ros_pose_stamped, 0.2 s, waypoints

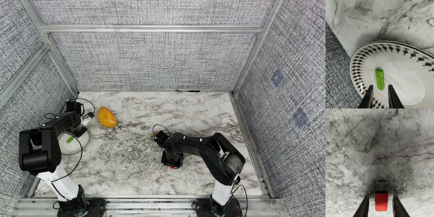R 203 -105 13, -1 -1 -100, -17 -98 1, 33. L 375 432 69, 26 39 -88, -50 -73 -47, 19. Camera -138 -56 893, 64 0 -77, 0 -100 0
right_pose: {position: {x: 0.2027, y: -0.1054, z: 0.0132}, orientation: {x: 0.996, y: -0.087, z: -0.002, w: 0.004}}
right_gripper: {position: 0.0329}
left_pose: {position: {x: 0.3749, y: 0.4321, z: 0.0689}, orientation: {x: -0.927, y: 0.286, z: -0.071, w: 0.232}}
left_gripper: {position: 0.0186}

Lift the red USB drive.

left_pose: {position: {x: 0.3707, y: 0.3931, z: 0.0855}, orientation: {x: -0.940, y: 0.263, z: -0.063, w: 0.208}}
left_gripper: {position: 0.0187}
